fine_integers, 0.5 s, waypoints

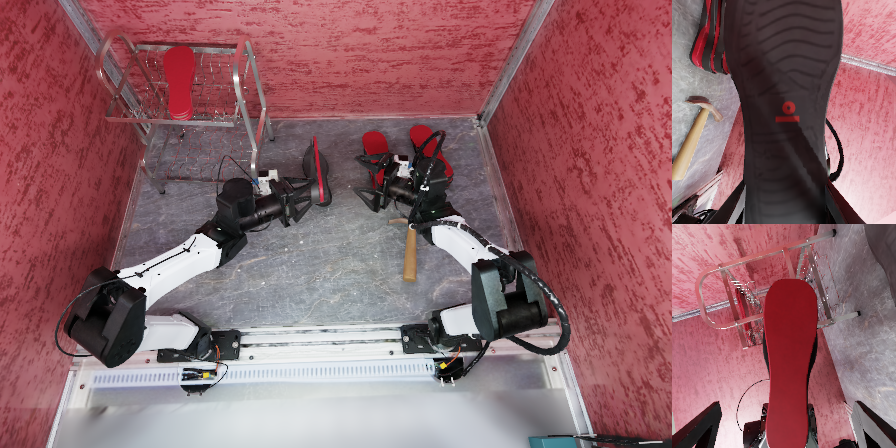R 355 -106 233, 51 85 -15, -28 0 -96, 95. L 305 13 246, 48 -86 -15, 28 -1 96, 49. Camera -148 -24 955, 46 -2 -89, -4 -100 1
35501,-10570,23319,-15937,6580,-2217,9451,30493,1310,24554,16008,6338,1995,4934

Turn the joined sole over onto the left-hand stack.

34225,-3480,23486,-15964,6780,-2170,9495,30455,1335,24287,16105,6386,1997,3427
